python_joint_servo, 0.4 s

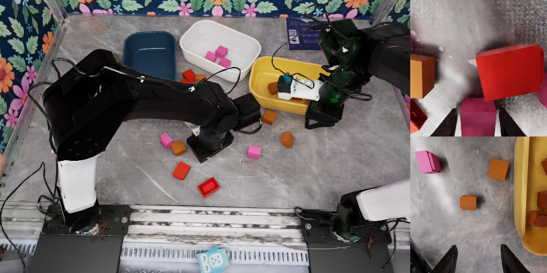R joints 14 81 62 -66 -6 -56, 239 -229 123, 5 11 -99, 94 -34 0, 51. L joints -60 111 71 -50 -10 -99, 192 26 18, 14 10 -99, 61 -79 0, 50. Camera -133 20 693, 48 2 -88, 3 -100 0
right.servo_j([0.246, 1.412, 1.090, -1.156, -0.107, -0.971])
right.gripper.move(0.051)
left.servo_j([-1.046, 1.940, 1.234, -0.876, -0.175, -1.721])
left.gripper.move(0.050)

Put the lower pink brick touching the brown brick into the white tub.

right.servo_j([0.297, 1.389, 0.931, -0.999, -0.154, -0.931])
right.gripper.move(0.052)
left.servo_j([-1.046, 1.935, 1.227, -0.868, -0.177, -1.713])
left.gripper.move(0.052)
